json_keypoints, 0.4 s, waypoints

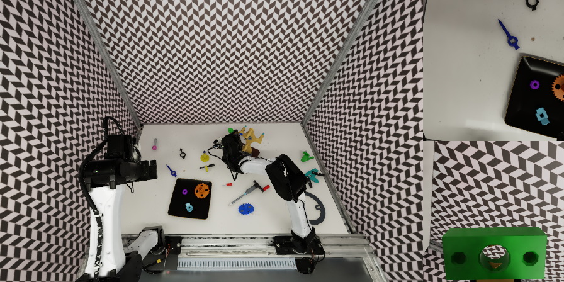R 504 -69 172, 94 -32 -11, 23 37 90, 20. L 197 328 306, 47 6 -88, 15 -99 1, 92. Camera -120 56 881, 63 1 -78, 0 -100 -2
{"right": {"points": [391.4, -30.5, 185.0, 499.8, -75.9, 153.6, 509.0, -61.3, 189.6]}, "left": {"points": [140.6, 320.2, 411.8, 205.7, 272.5, 306.8, 188.7, 382.8, 305.6]}}

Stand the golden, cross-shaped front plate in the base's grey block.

{"right": {"points": [391.3, -27.3, 178.3, 502.0, -68.2, 154.6, 506.7, -61.0, 172.6]}, "left": {"points": [140.0, 320.6, 411.6, 205.1, 272.5, 306.9, 188.6, 382.9, 305.4]}}
